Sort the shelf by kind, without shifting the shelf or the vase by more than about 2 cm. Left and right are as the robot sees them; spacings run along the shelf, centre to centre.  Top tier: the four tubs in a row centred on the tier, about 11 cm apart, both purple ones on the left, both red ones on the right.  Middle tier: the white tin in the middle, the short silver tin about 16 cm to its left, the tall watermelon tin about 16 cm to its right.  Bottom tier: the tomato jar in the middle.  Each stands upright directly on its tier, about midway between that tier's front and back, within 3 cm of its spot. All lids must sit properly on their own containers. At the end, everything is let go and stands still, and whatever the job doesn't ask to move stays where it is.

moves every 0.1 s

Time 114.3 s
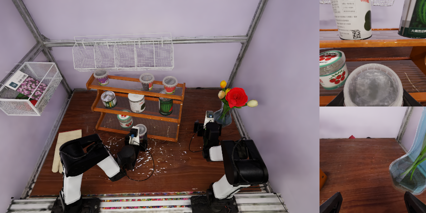C550 R564691382513533593599494488092 L474688366522509597598502478062

L487463493
L488457498
L489456506498500503500
L491462510496500506500
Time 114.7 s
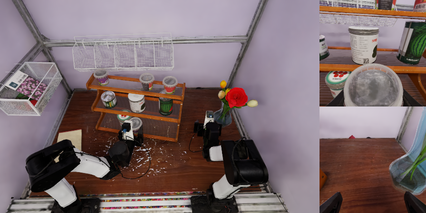C550 R564691382513533593599494488092 L469667365520502598598496480062

L492464515495501507500
L496462516494502508500
L496459516494504508500
L495455516494504507500
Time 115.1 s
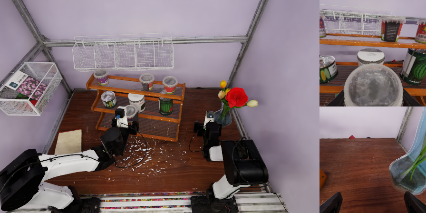C550 R564691382513533593599494488092 L465649369519502598598496481062

L494454517494505507500
L494455517494505507500
L495456521494505507500
L495458524494506507500
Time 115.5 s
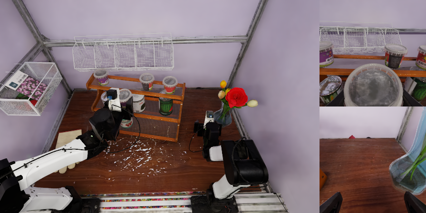C550 R564691382513533593599494488092 L461629376520502598598497480062

L496467530494506507500
L498476535494506506500
L503495541494506506500
L507508546493507506500
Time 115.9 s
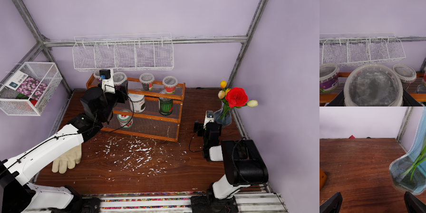C550 R564691382513533593599494488092 L457617385522502598598498478062

L508513540494506505500
L508512540496506504500
L507508540498506502500
L506506540500505501500
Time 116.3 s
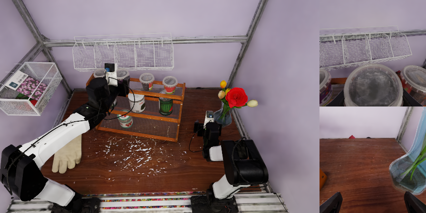C550 R564691382513533593599494488092 L457622399525509596597500475062

L505508537500504501500
L506507531501504500500
L506501522503504500500
L505497514504503499500
